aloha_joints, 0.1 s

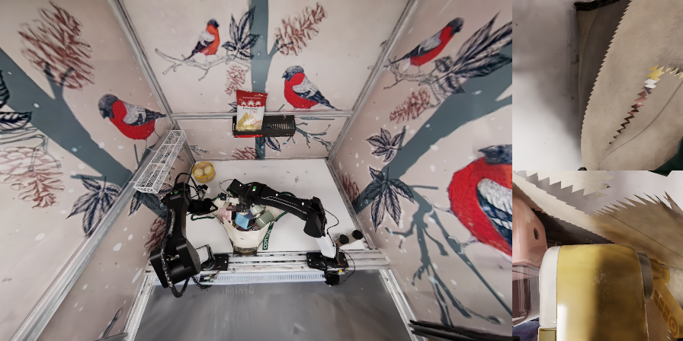R joints 64 122 117 -57 17 -31, 275 138 175, 44 27 -86, 90 -6 44, 90. L joints 20 70 58 -74 38 18, 220 275 177, 25 -55 -79, -6 -83 56, 11. Camera -120 59 884, 65 -1 -76, -2 -100 0
[0.354, 1.225, 1.011, -1.284, 0.667, 0.315, 0.12, 1.120, 2.137, 2.035, -0.989, 0.289, -0.544, 0.99]

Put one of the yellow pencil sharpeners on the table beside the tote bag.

[0.355, 1.227, 1.012, -1.276, 0.646, 0.315, 0.05, 1.105, 2.157, 2.006, -0.972, 0.274, -0.551, 1.00]
